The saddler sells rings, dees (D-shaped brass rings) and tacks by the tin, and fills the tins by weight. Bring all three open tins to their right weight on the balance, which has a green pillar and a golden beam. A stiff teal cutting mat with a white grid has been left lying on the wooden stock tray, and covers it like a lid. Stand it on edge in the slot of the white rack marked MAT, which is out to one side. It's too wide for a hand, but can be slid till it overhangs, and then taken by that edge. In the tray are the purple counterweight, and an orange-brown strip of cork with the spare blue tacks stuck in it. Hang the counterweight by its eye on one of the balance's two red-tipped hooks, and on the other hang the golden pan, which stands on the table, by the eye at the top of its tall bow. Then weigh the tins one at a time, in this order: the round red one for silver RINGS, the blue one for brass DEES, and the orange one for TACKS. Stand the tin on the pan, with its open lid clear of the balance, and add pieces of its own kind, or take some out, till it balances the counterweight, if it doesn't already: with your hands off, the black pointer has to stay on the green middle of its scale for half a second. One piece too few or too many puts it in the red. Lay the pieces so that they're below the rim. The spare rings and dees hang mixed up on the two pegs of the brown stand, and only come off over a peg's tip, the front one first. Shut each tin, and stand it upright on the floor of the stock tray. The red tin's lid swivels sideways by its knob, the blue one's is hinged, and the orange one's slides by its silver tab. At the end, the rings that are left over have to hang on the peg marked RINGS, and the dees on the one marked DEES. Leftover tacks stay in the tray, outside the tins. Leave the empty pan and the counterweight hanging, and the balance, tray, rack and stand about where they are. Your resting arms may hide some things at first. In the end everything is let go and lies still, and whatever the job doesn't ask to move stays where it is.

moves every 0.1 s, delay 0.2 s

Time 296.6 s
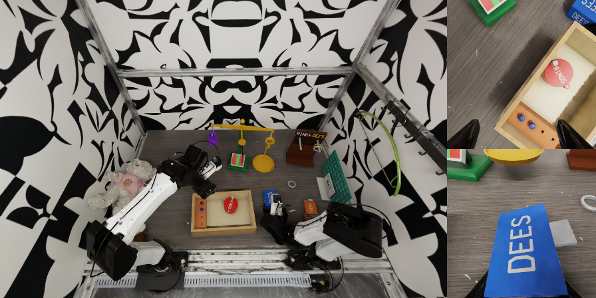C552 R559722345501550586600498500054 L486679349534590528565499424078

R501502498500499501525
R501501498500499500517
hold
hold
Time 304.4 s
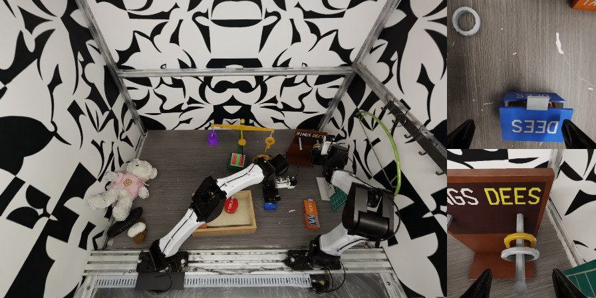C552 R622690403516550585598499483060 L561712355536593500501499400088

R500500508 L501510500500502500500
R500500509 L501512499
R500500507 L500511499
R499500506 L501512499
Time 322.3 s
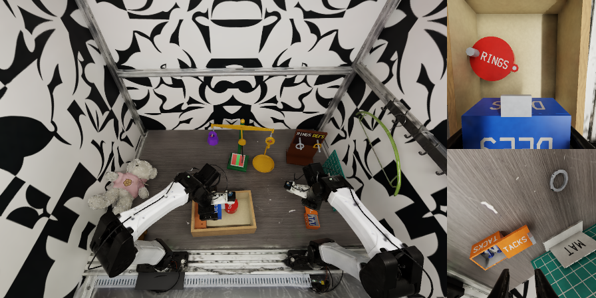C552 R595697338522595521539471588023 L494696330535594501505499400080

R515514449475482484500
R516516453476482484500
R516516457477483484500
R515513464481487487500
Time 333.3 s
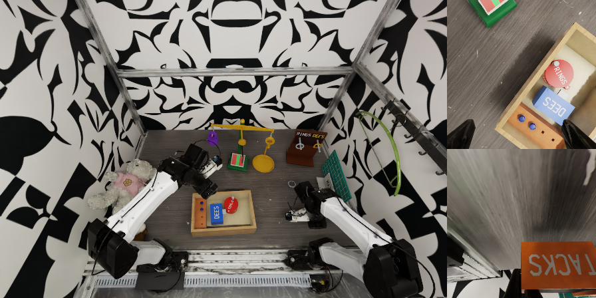C552 R602708325541591504502494600002 L486679350533590528565500424088

R481492523495486498498
R478492530496485498498
R483494525498488498498
R482494526499487498498
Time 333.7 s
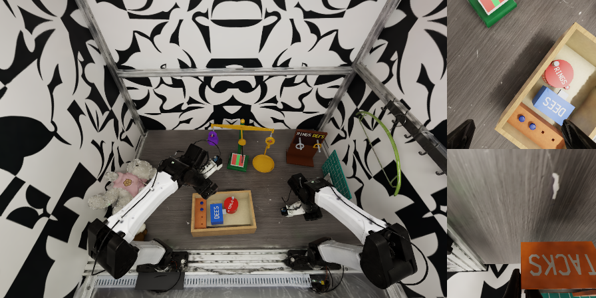C552 R596705332541591506490498600002 L486679350533590528565500424088

R480494529499486498498
R476493535500485497498
R481494530500487498498
R481495530501487497498
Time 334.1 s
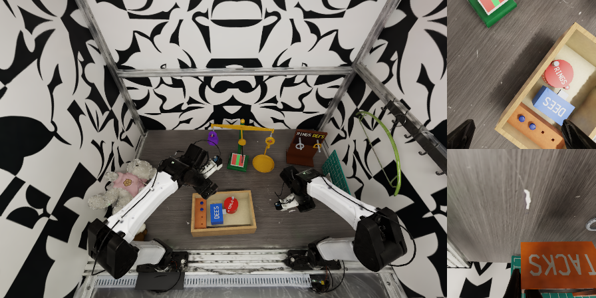C552 R590703341540591510479499598002 L486679350534590528565499424088

R480494531501486496498
R475493537501485496498
R479495531501487496498
R480495531502487496498
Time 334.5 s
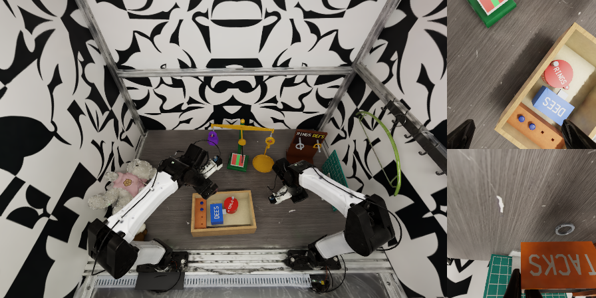C552 R582700352539591516466498594002 L486679350534590528565499424088

R479495532502486495498
R475494537502485494498
R479496531502487494498
R480498531503487493498
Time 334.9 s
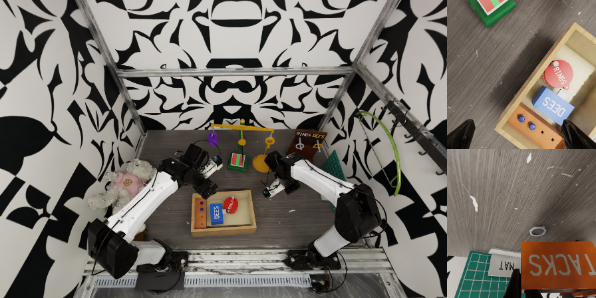C552 R576698361539590521457498590002 L486679350534590528565499424088

R482499530503487492498
R481499531504488492498
R482499529504489493498
R485499524504490493498
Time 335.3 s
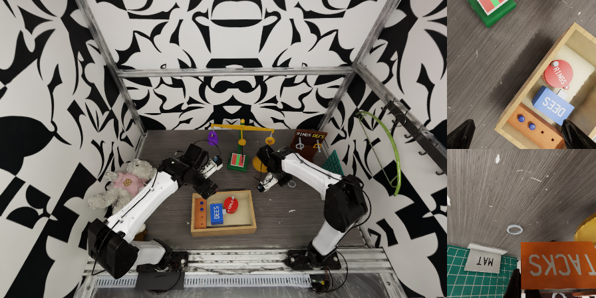C552 R570697370540588527447499585002 L486679350534590528565499424088

R489500521503493494498
R491501518502495496498
R493502516502497497498
R494502514502497497498
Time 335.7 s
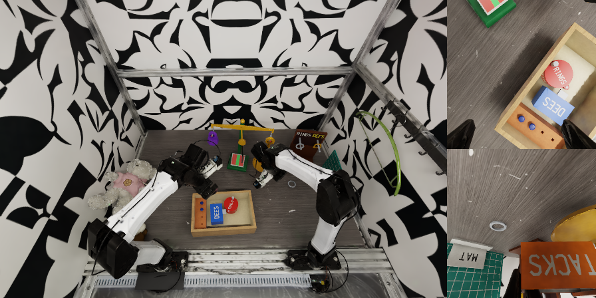C552 R566697376541586531442499581002 L486679350534590528565499424088

R495503513502498497498
R496503514502498497498
R496503514502499497498
R496502512502499497498
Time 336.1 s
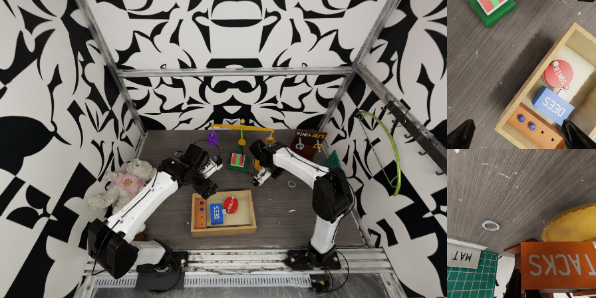C552 R565697378540586531441499580002 L486679350534590528565499424088

R497502509502499497498
R499502506501499497498
R500502504501499497498
R500502504501499497498
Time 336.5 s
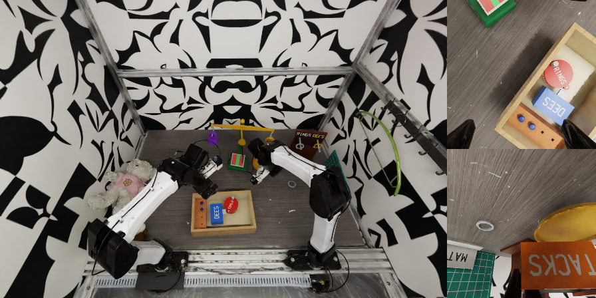C552 R563697380540586532440498580002 L486679350534590528565499424088

R499503503501498497498
R500502503501499497498
R500501503
R500500503
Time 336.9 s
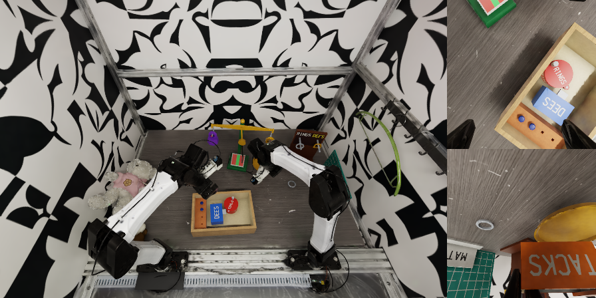C552 R564698381542585532440500580002 L486679350534590528565499424088

R499500502
R498499501
hold
hold
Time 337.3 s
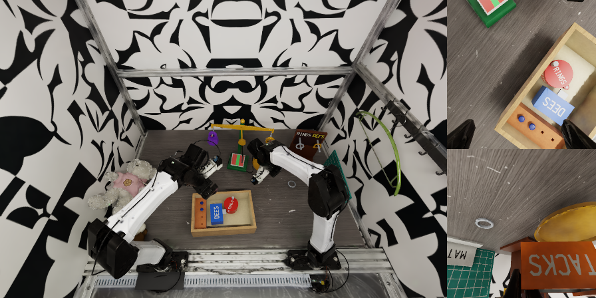C552 R564698382543584533440500580002 L486679350534590528565499424088

hold
R496501508
R492503516
R491506521
R493510519
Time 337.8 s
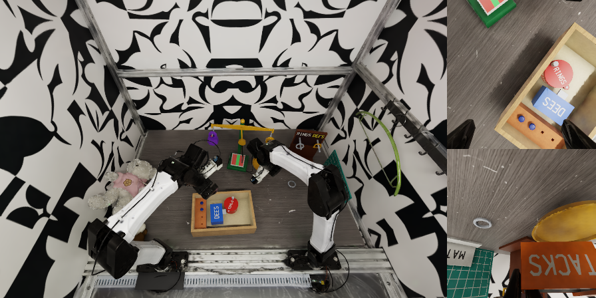C552 R562698385542584534440498580002 L486679350534590528565499424088

R498508511
R500509508
R500509507498499499498
R500509507
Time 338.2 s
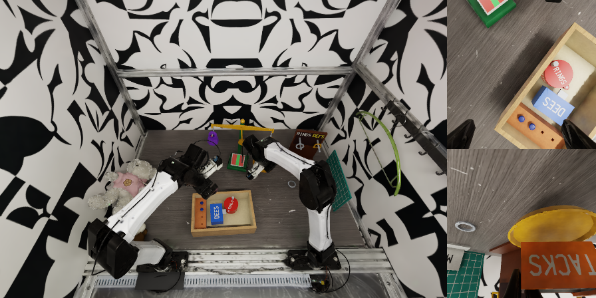C552 R559700389542584534439498579002 L486679350534590528565499424088

R500508506
R501507504
R502507504
R502508504
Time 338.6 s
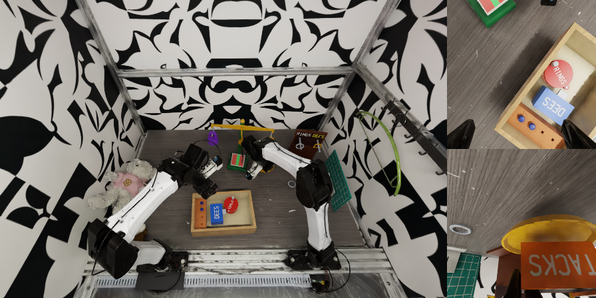C552 R559703391542584533438500579002 L486679350534590528565499424088

R502508503
R503509502
R503509501
R504508500
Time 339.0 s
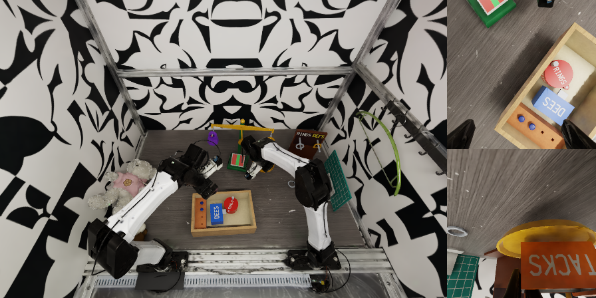C552 R558704392542584534438499578002 L486679350534590528565499424088

R505508499
R505507498498501499514
R505507497498501499514
R506507497497501499511
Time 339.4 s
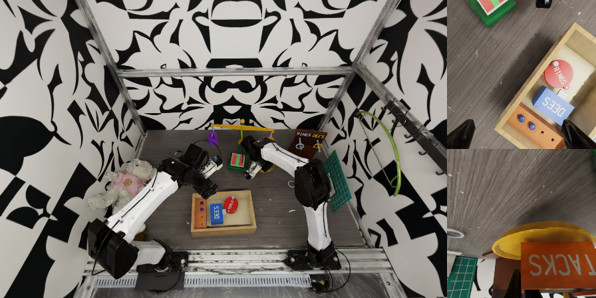C552 R558704393542584536438498578010 L486679350534590528565499424088

R505508495496501500500
R504508495496501500500
R504508495496501500500
R503508494496500500500
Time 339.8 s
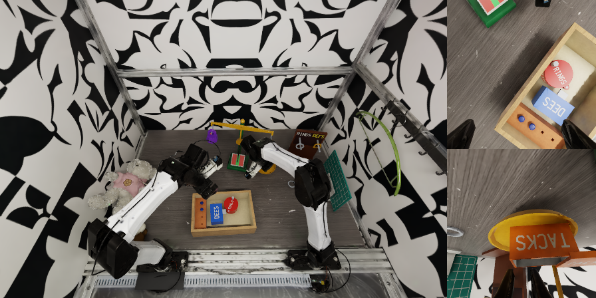C552 R558704393542583536438497579015 L486679350534590528565499424088

R502507494496500500500
R501506495497500500500
R500504496
R500502497
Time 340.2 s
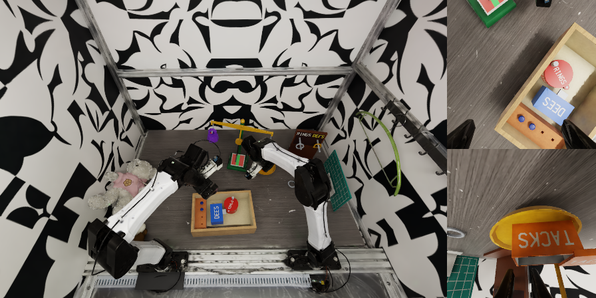C552 R559706393542584534439499579015 L486679350534590528565499424088

hold
hold
hold
hold
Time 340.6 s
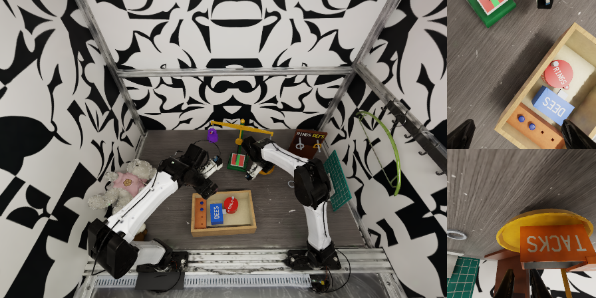C552 R559706392542584533439500579015 L486679350534590528565499424088

hold
hold
hold
hold
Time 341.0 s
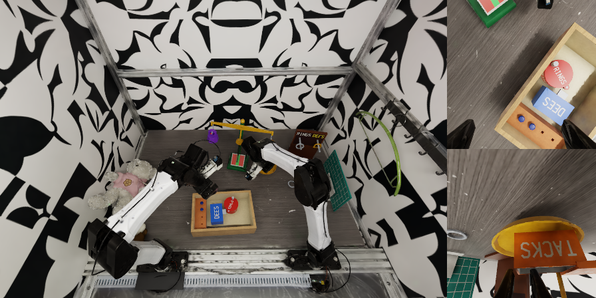C552 R559706392542584533439500579015 L486679350534590528565499424088

hold
hold
hold
hold
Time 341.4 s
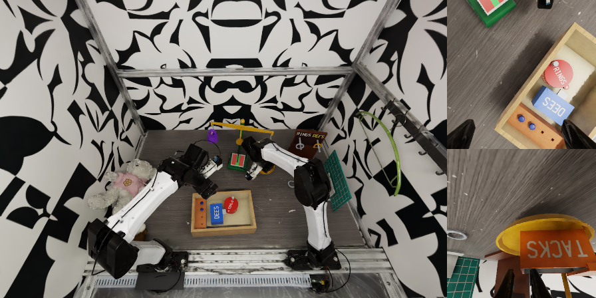C552 R559706392542584533439500579015 L486679350534590527565499424088

hold
hold
hold
hold
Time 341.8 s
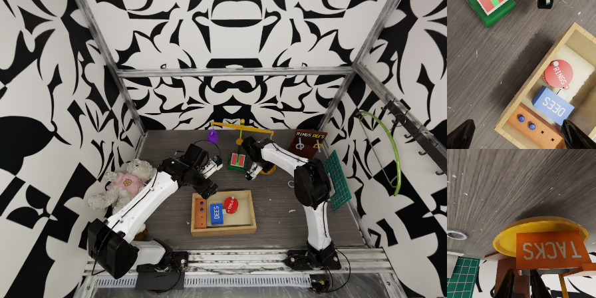C552 R559706392542584533439500579015 L486679350534590527565499424088

hold
hold
hold
hold
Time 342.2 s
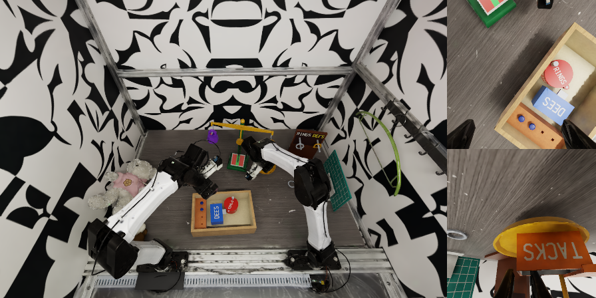C552 R559706392542584533439500579015 L486679350534590527565499424088

hold
hold
hold
hold
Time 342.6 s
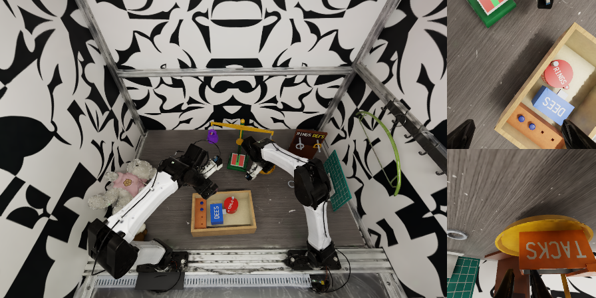C552 R559706392542584533439500579015 L486679350534590527565499424088

hold
hold
hold
hold
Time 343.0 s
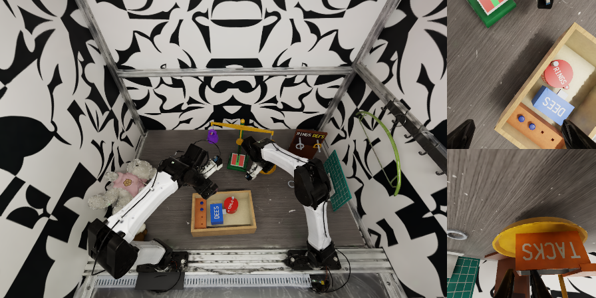C552 R559706392542584533439500579015 L486679350534590527564499424088

hold
hold
hold
hold
hold
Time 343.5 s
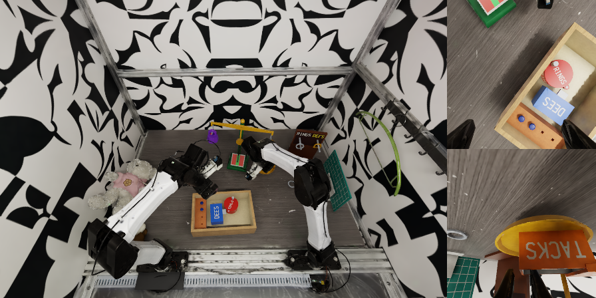C552 R559706392543584533439500579015 L486679350534590527564499424088

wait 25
R498491499
R495482497
R492469495
R490459495
R487465488503503507500
R488476481504506514500
R490487478505509519509
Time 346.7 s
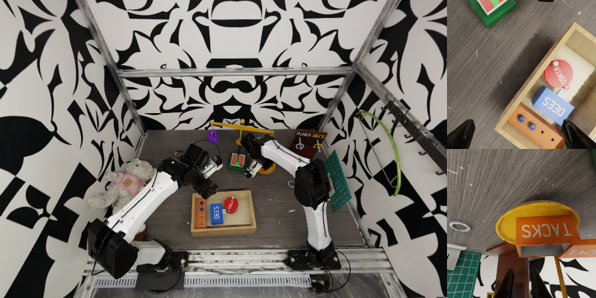C552 R557697391541585534440497580015 L486679350534590527564499424088

R489494480506511523509
R486500487507512526511
R485504492507512528507
R486506496508512529510
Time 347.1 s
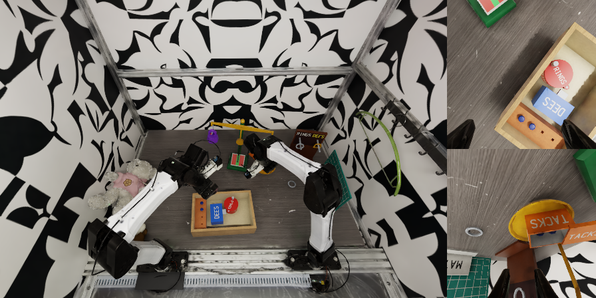C552 R557696383532589533448487584026 L486679350534590527564499424088

R488505500508513529507
R489503503509513530510
R488502506509513530507
R488501507509513530510
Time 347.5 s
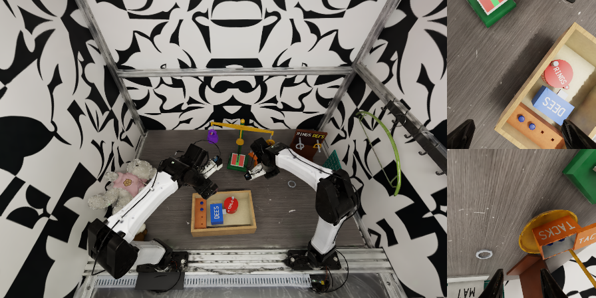C552 R557700379517592534463474589038 L486679350534590527564499424088

R488500508508512530507
R488498510509512530510
R489496510509512530507
R489494511509512531510
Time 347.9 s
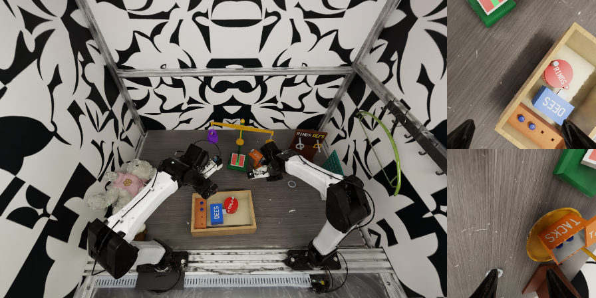C552 R559703377501593537483464592050 L486679350534590527564499424088

R490493512509511531507
R490492513509511531510
R490491513510510531507
R490489513510510531509
